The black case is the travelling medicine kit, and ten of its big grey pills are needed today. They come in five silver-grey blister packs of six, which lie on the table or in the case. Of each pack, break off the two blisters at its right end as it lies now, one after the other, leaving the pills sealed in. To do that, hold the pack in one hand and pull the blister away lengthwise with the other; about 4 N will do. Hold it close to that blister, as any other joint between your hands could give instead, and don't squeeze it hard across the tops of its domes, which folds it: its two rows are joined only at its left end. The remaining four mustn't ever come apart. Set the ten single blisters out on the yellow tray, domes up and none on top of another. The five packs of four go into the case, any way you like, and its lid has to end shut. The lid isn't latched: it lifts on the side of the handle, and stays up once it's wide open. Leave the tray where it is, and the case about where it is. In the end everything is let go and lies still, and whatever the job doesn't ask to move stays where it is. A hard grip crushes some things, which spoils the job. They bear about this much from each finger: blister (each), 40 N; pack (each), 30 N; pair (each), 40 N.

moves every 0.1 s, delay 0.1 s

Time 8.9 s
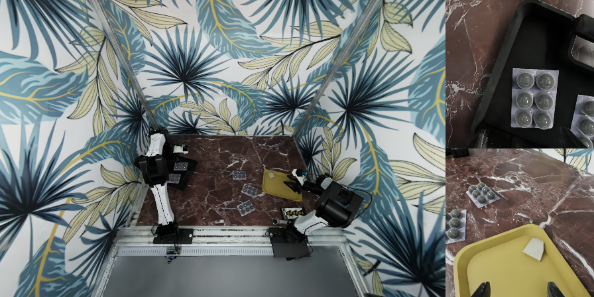C551 R597699348430545555561496579046 L426704389531595503507501400062

R492493489498496507494 L499503492496504503500
R492493491497499506494 L498501493496502503500
R493493493497500506494 L498501493496501503500
R494493494497500506495 L498501493496501502500
R494493494497500506500 L498502492496501502500
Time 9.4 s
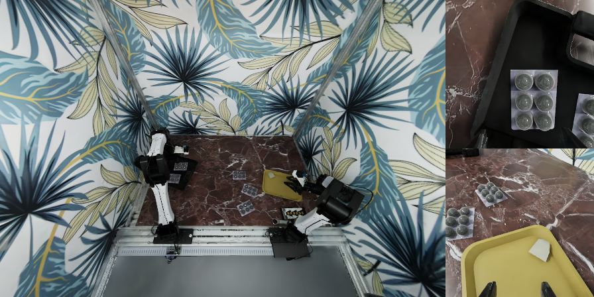C551 R596699346427544553557497582035 L426704388529596501505500400062

R495494495497501506500 L499502493497501502500
R497494497498501505500 L499501495
R498495499499501504500 L500501497
R499496500 L501501498
R500498501
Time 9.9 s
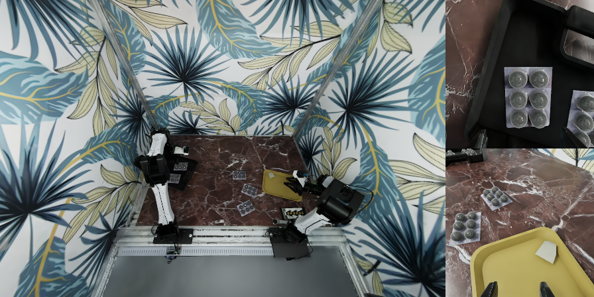C551 R595697345426542552558501582035 L426704387527596499504498400062

hold
hold
hold
hold
hold
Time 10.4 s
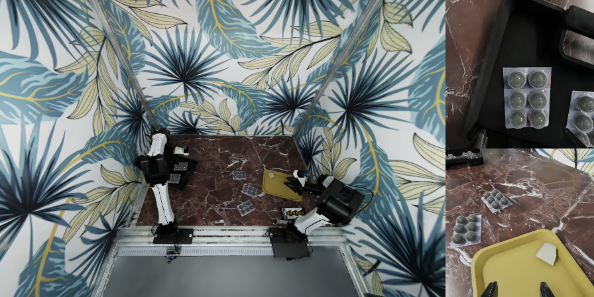C551 R595697345425541552558501582035 L426705387527596499504497400062

hold
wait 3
L500501500
L500504499
L500506499
L500505501
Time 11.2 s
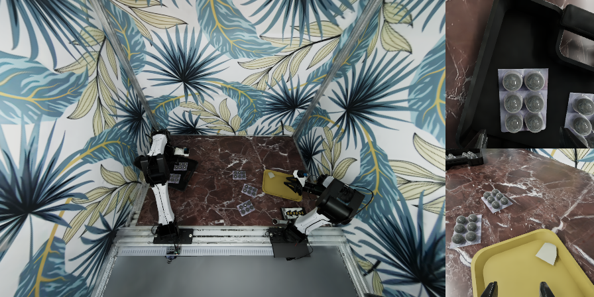C551 R595697345425541552558502582035 L426707385528596496504495400062

L500501504503500500500
L499499504504500500500
L499499504504500500500
L500501502503500500500
L500500503504500501500
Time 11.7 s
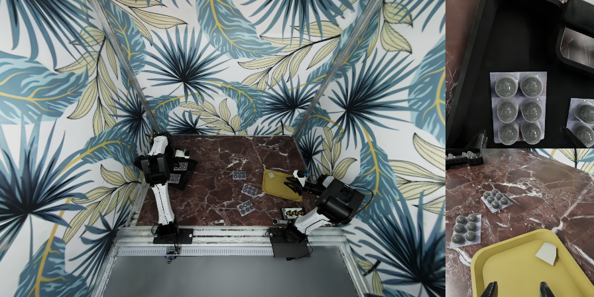C551 R595697345426541552558501582035 L427711384528596495504493400062

L500496504505500501500
L499496504505500501500
L499494506505500501500
L499494506506500501500
L499494505506500501500
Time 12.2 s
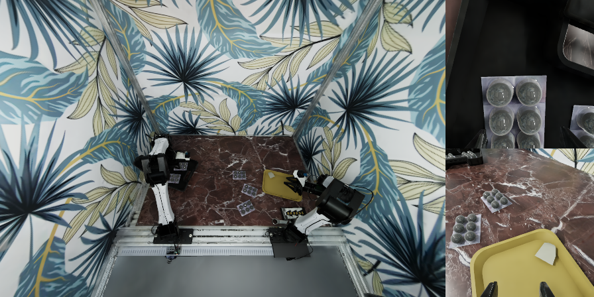C551 R595697345426541552558501582035 L427716383529596494504493400062

L499495504505500501500
L499494506505500501500
L499493507505500501500
L499495506505500501500
L499497505505500501500
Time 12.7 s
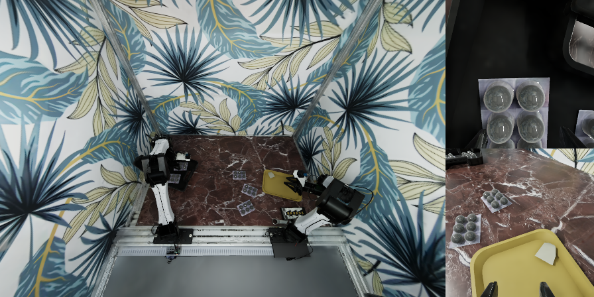C551 R595697345426541552558501582035 L427718383528596495504494400062

L499497505504500501500
L499496505504500501500
L499496506504500501500
L499497505504500501500
L499499505503500500500
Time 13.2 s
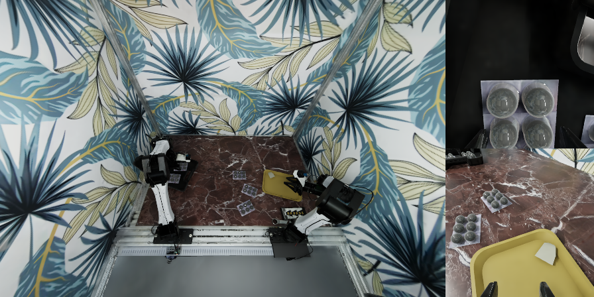C551 R595697345426541552558501582035 L427720383528596496504494400062

L499500505503500500500
L499500505503500501500
L499499504503500500500
L499498504
L499497504
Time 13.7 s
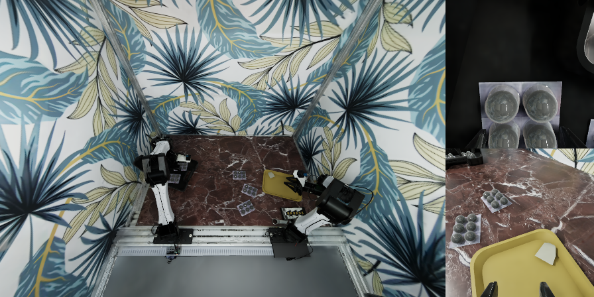C551 R595697345426541552558501582035 L427721383528596496504495400062

L499496504
L499496504
L499496503
L500496502
L500496502
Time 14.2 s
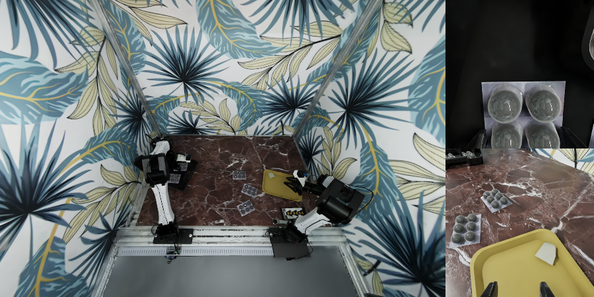C551 R595697345426541552558501582035 L427721384528596497504496400062

L500496502
L500496501
L501496501
L501497501
L501497501
L500497501
L500498501
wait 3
L500499500500500500495
L500499500500500500495
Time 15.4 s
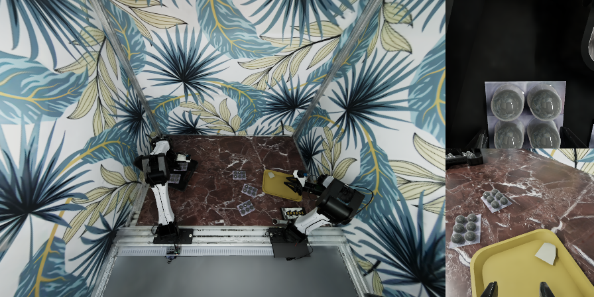C551 R595697345426541552558501582035 L427721384528596498503497400059

L500500500500500500494
L500500500500500501494
L500500500500500500494
L500500500500500500494
L499500500500500501494
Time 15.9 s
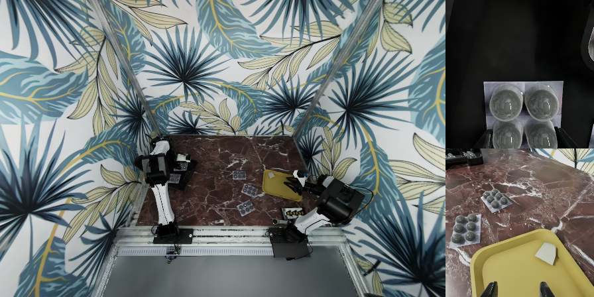C551 R595697345426541552558501582035 L427721384528596498503497400051

L500500500500500500494
L500500500500500500495
L499500500500500500495
L500500500500500500507
hold
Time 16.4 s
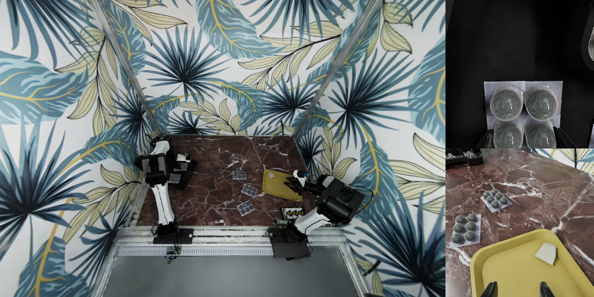C551 R595697345426541552558501582035 L427721384528596498503497400050

L500488500
L500476500
L506465501
L512457501501499501500
L524461497500497500500
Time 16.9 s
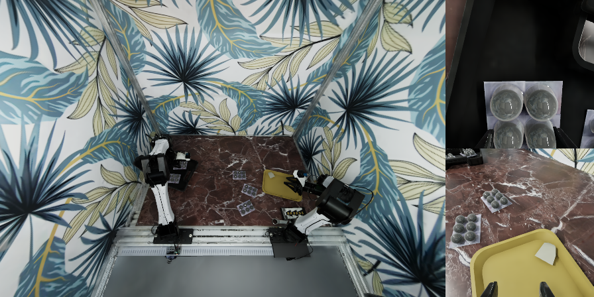C551 R595697345426541552558501582035 L427713386528596500503499400050

L536468493498495500500
L537477492497494500500
L539487489496493499500
L538495485496492499500
L540500483496491499500
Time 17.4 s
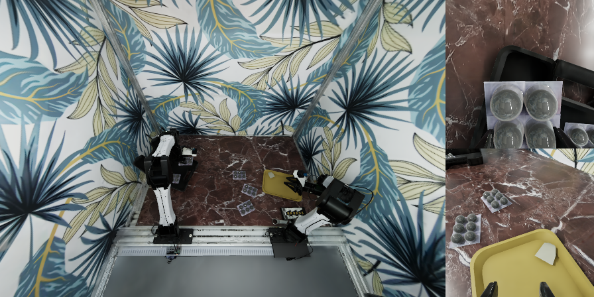C551 R595697345426541552558501582035 L442703383527596501505499400050

R486502501500499501500 L542502485498491500500
R471504503501498503500 L542502489500490500500
R459505503502497504500 L541503490500490500500
R467500505504499504500 L527503496501491500500
R471496509506500505500 L527504496501491501500
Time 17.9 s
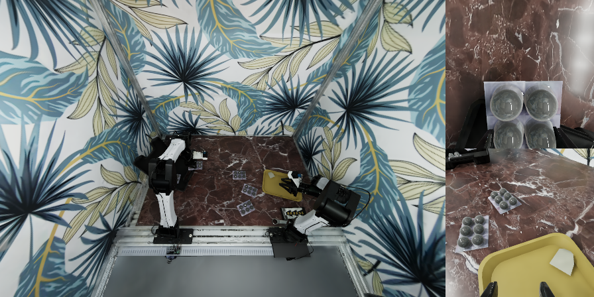C551 R585700345423541549555503584035 L461703375528596500511497401050

R468496512506501506500 L530505494501491501500
R459497510506499507500 L536505490501491501500
R469494510506499506500 L529503494501493501500
R472492514507500506500 L528503496501492501500
R469492515507500507500 L529504496502491502500
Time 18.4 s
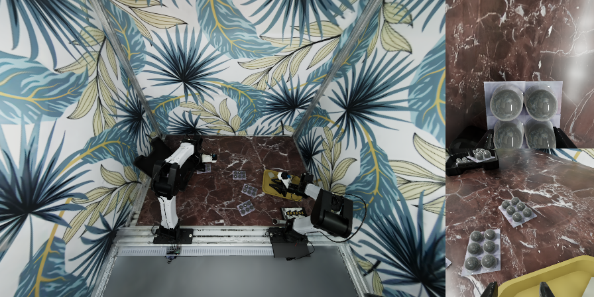C551 R574702346421537548553504584035 L473703371528596501515496401050

R458494510507498507500 L533506492501490502500
R470490511508500505500 L527505493501492502500
R473488516509501504500 L529503495502492501500
R471489518510501504500 L529504495502491502500
R461494514509500504500 L534505493502490502500
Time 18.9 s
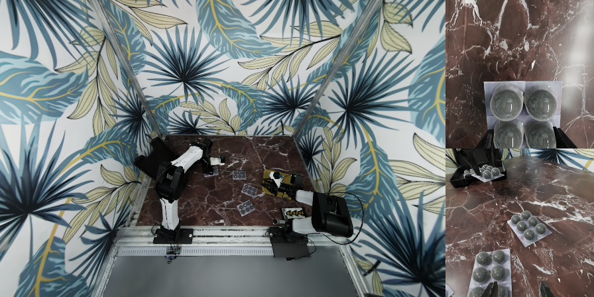C551 R559704347416531545549507587035 L485704366527596502521496402050

R472494512508501504500 L528504495502492501500
R473489514510503504500 L528504495502491501500
R470487516511503505500 L529504496502490501500
R462490512510501505500 L533504495502490502500
R470489510510502505500 L529504496502492501500
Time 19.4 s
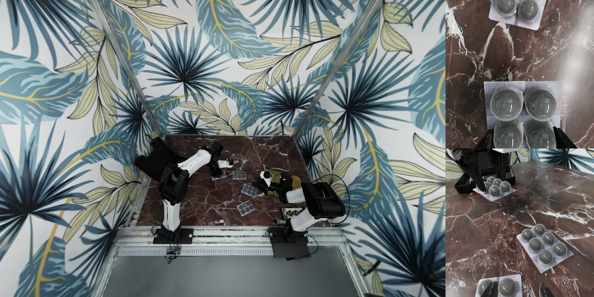C551 R545707348413528541545509589035 L499704360526596503526496404050

R477485511511503505500 L526504499502493501500
R480484512511503505500 L521505504503492501500
R480485509510502505500 L519505507503492501500
R481485509509502504500 L519506507503493501500
R484484509510502504500 L518507507503494501500
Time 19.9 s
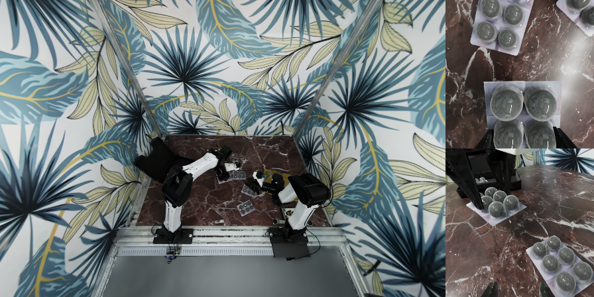C551 R536709349412524541544507589035 L507703356526596504530496405050

R487484509509502504500 L515509508502495502500
R489486507508502504500 L513511508502495502500
R489486506507501504500 L512511509502496502500
R488486505507501504500 L511512507501496502500
R488487505507501504500 L512511508502496502500
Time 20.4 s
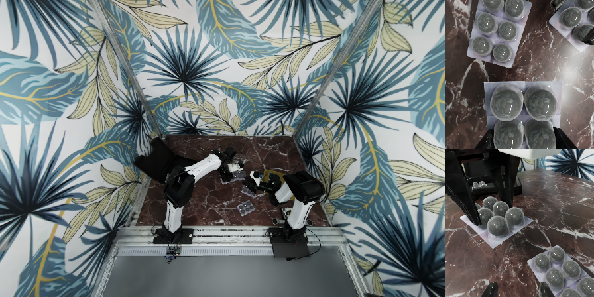C551 R532708351412522542544506590035 L512703354526596505532497405050

R491488504507501503500 L510511508502496502500
R494487504507501503500 L507511509502497502500
R496486504507501503500 L505511510502497502500
R497486503506501503500 L504511511502497502500
R497487503506501503500 L504511511502497502500
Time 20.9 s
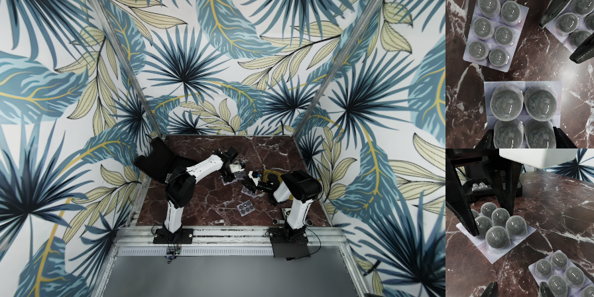C551 R531708351412521542544505590035 L513703354526597506533497406050

R497488502506501503500 L504511511502498502500
R497489502505501502500 L504509509
R498492501504500502500 L502505506
R499495500 L501500503
R500497500 L501498502
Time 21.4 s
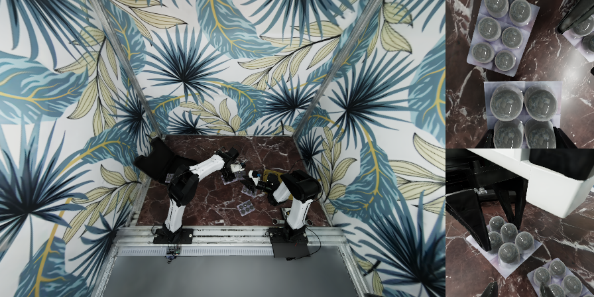C551 R530705352412517544545502590035 L514706356523597508535499406050

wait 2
R500502499
R500502499
R500502499
R500502499
R500502499
R500502499
R500502499
R500502499
R500502499
R500502499
hold
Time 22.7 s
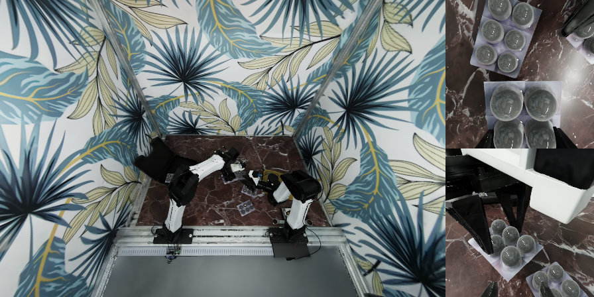C551 R530705352412516544545501590035 L514706357524597508535499406050

hold
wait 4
R491502502
R483504503
R479503506
R481498510502502501500
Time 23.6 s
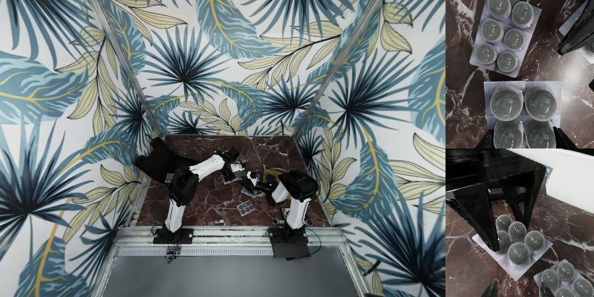C551 R525708350411519540542504591035 L514706357523597508535499406050

R486495512503503501500
R491495511503503501500
R493495511503503501500
R493495511503503501500
R492494511503502502500
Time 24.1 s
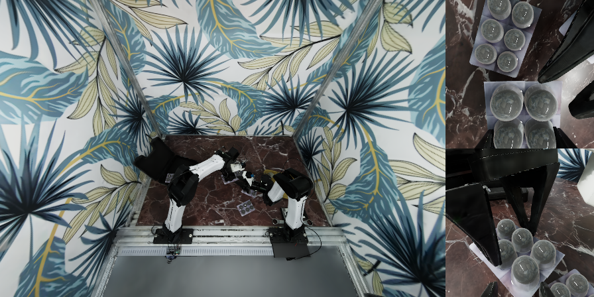C551 R521709352411519542543503590035 L514706357523597508535499406050

R491494510502502502500
R491493510
R493492508502501502500
R494492508503500501500 L502499501
R496492507503500502500 L503499500
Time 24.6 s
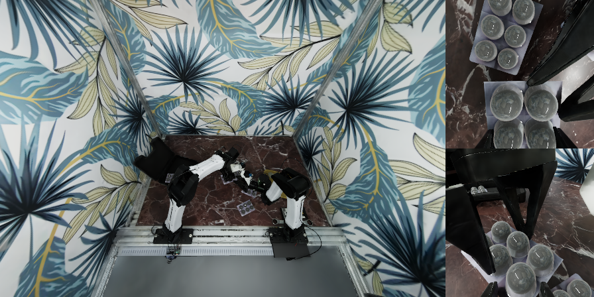C551 R520709354412520543545504589035 L513706357522597508536499407050

R496492507503500502500 L503499500
R496492506503500502500 L504499499
R496492506503500502500 L504499500
R497492506503500502500 L504499499
R497492505503500501500 L504499498
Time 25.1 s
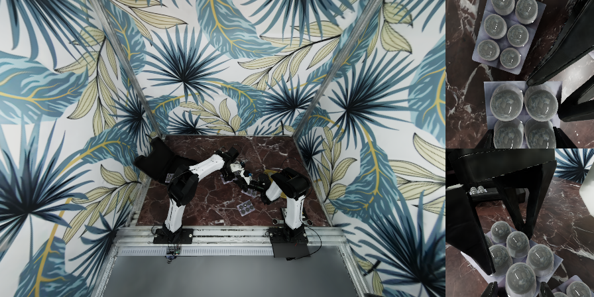C551 R519709354412519543545503589035 L513706357522597509536500407050

R498492504503500501500 L504499497
R498492503503500501500 L505500497
R499492502503500501500 L505500496
R499492502503500501500 L505499496
R502492501503500501500 L505500496
R504492499503500501500 L505500496
R507492498503500501500 L504500496
R510492497503500501500 L504500496
R512492495503500501500 L504500496
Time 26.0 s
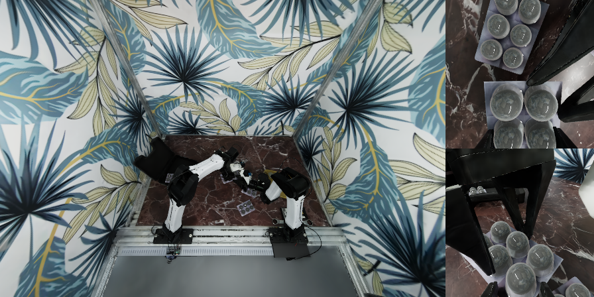C551 R520709355412519543545504589035 L513706358522597509536501407050

R511491493503500501500 L504500497
R508492494503500501500 L501500498
R506492496503499501500
R505493497503499501500 L498500500
R505493497503499501500 L497501500
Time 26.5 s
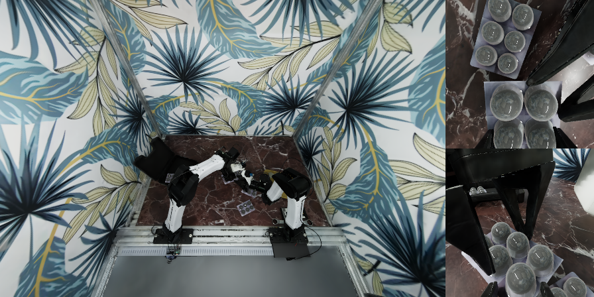C551 R521709354412519543545504589035 L514706357524597508535499406050

R505493497503499501500 L497501500
R504493497503499501500 L497501500
R504493498503500501500 L497501500
R502494499 L496501501
R501495499 L495501502
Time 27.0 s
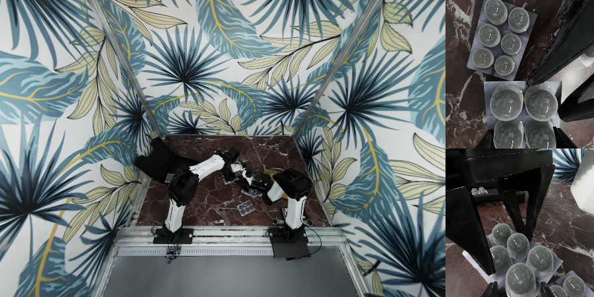C551 R522708353412518543545503589035 L515706356526596507535497406050

R500497500 L495501502
R501503499 L492501505502498503500
R501508498497500498500 L490501507502497503500
R501508498497500498500 L491502506502498503500
R501508498497500498500 L492501505502498503500
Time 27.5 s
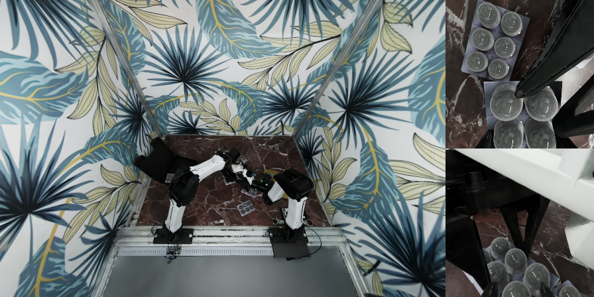C551 R522705354411515544544500590035 L516706355526596506534497406050

R501508498496500498500 L493501504501498502500
R501507499497500499500 L494501503
R501505499 L496501501
R501503500
R501503500
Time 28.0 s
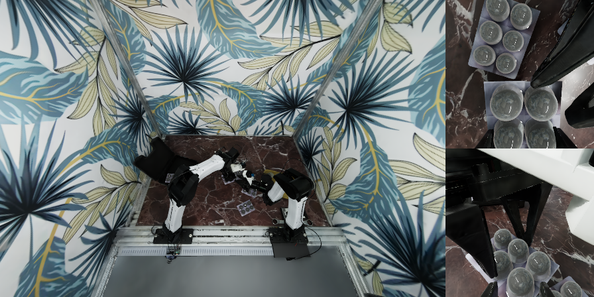C551 R522706353411516544544501590035 L514706356524597508535499406050

R500502500
R500502500
R500502500
R500502500
R500502500
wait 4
R497499502
R495498503
R492497505
R492497506
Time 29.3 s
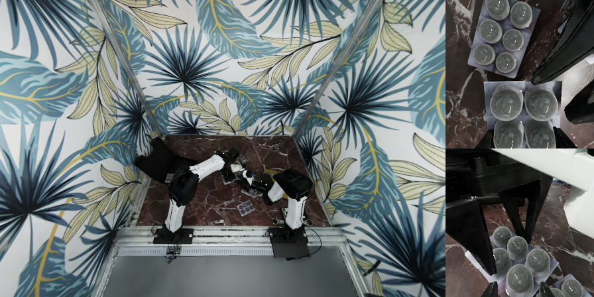C551 R522707354411516544544501590035 L514706356524597508535499406050

R492500506
R491503504
R492504503
R494502502
R496499503
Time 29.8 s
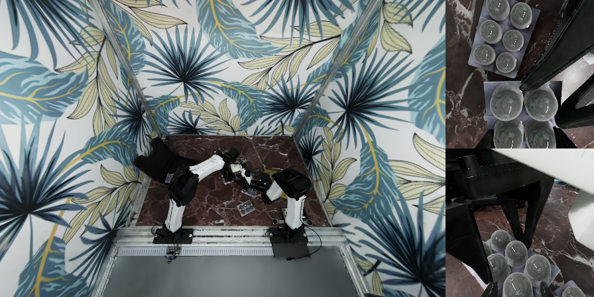C551 R520707354411516543543501590035 L514706356524597508535499406050

R496499503
R496499503
R496499503
R497499502
hold
hold
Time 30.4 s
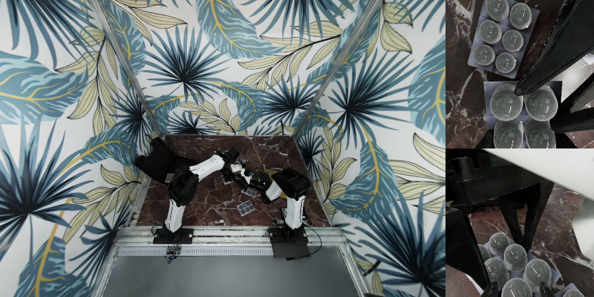C551 R519707355411517543544501590035 L514706356524597508535498406050

hold
hold
hold
R500499500500500500495
R500499500500500500495
R500499500500500500494
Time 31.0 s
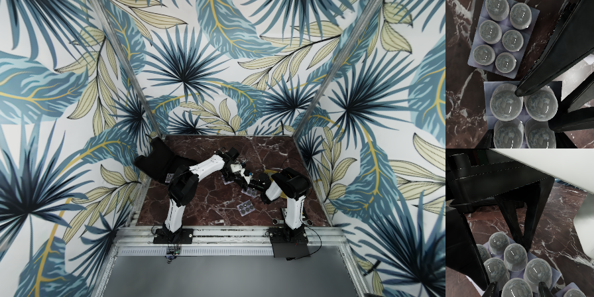C551 R519707355411517543544502590031 L514706356524597507535498406050

R501499501500500500494
R501499501500500500494
R501499500500500500494
R501499500500500500494
R501499500500500500494
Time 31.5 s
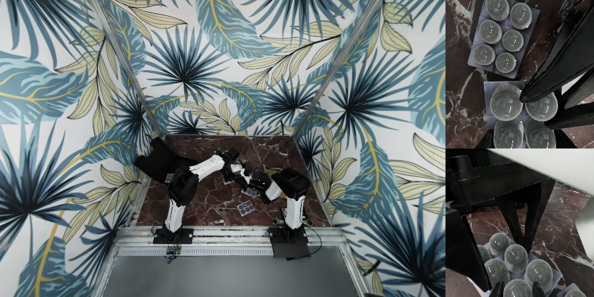C551 R519707355411517543544502590023 L514706356524597508535498406050

R501500500500500500495
R500500500500500500495
R500499500500500500507
hold
R502500501
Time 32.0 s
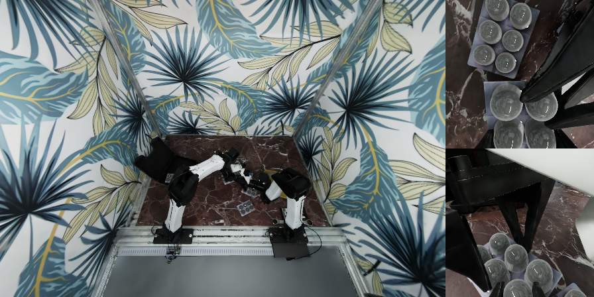C551 R519707355411517543544502590023 L514706356524597508535498406050

R504500501
R505499502
R508500503
R510500504
R511500504
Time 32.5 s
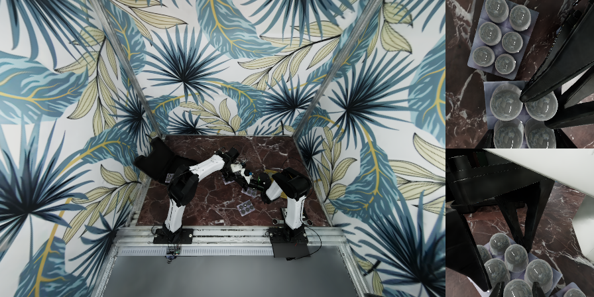C551 R520707355411517542543503590023 L515706356526596508535498406050

R514500505
R517501506 L497501500
R528502509500503498500 L496501500500508503500
R538503512500505497500 L494502499500515503500
R545503511499507496500 L496501499499520502500
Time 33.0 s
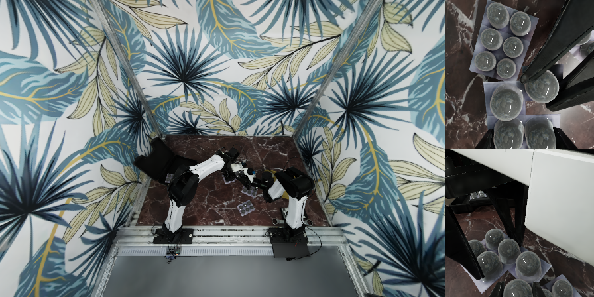C551 R530707360414518547548504587023 L513706356524597506529499404050

R543502507500507496500 L503500500500523500500
R536503500499505495500 L507500502500521498500
R535505498497505495500 L508504503500521498500
R537506498496506494500 L507509502498520498500
R539507499496507494500 L507511502498520499500
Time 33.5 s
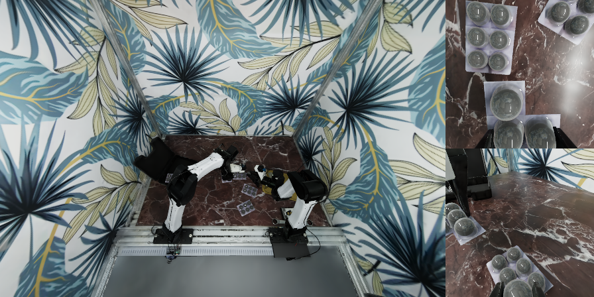C551 R547707364422524558561503579023 L513703356524597502506500400050

R541509498495508494500 L508512502497520498500
R541511497494507494500 L508511502498521498500
R540511497494507495500 L508510502498521498500
R539510497494507495500 L507510501497521498500
R538510498494507495500 L507510501497520498500
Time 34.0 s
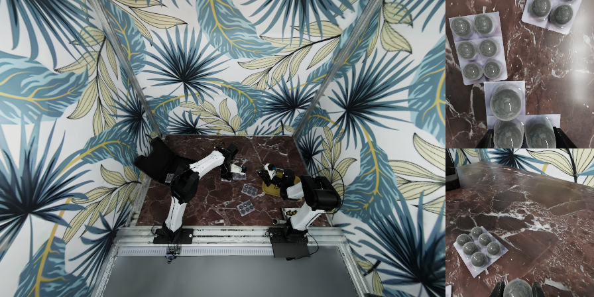C551 R564708366434532568572504569023 L513703356524597497485500401050

R536508499495506495500 L506511500497519498500
R523505499497503496500 L506511500497515498500
R518503500498501497500 L506511500497513498500
R516502500498501497500 L507511501497512498500
R519501501499502497500 L507511501497511498500
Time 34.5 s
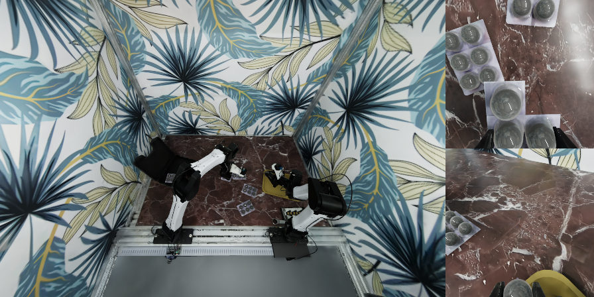C551 R576711366443540572579504561023 L513703356523597493469500405050

R516499502500502497500 L506511501496510498500
R512500501 L506511500496508498500
R510499502501500498500 L506511500496507498500
R509498502501500498500 L506512500496506498500
R508498502501500498500 L507512500496506498500
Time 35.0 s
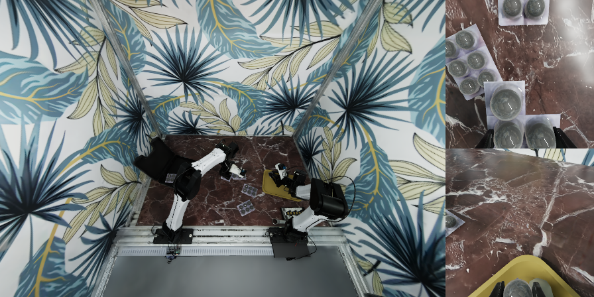C551 R582712367447543573582504557023 L513703356522597490460500408050

R508498502 L507512501496505498500
R508497503502500498500 L507512501497504498500
R505497503 L507511501497511498500
R502497502 L506511501497518499500
R501497502 L505510500497523499500
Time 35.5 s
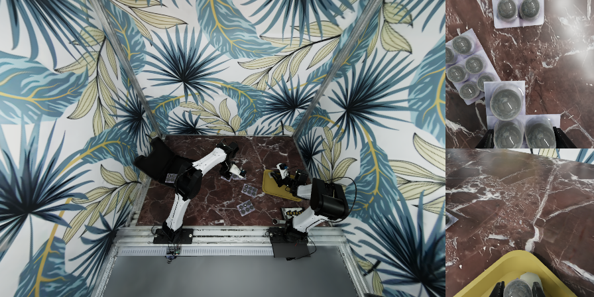C551 R584712367449544574583504556023 L514704357522597488452500412050

R501497502 L502508498497526499500
R501497502 L501507496496528499500
R501496502 L500507496496528500500
R500496502 L500508495496521500500
R500497501 L499509494496513500500
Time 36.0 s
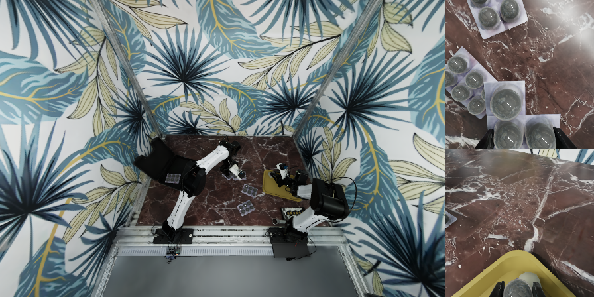C551 R584712367449544574583502556023 L514704358518597482428501431050

R499498500 L499508493495507501500
R499498500 L500508495496504500500
R499498500 L501508496496502500500
R499498500 L501509496496501500500
L501509497497501500500
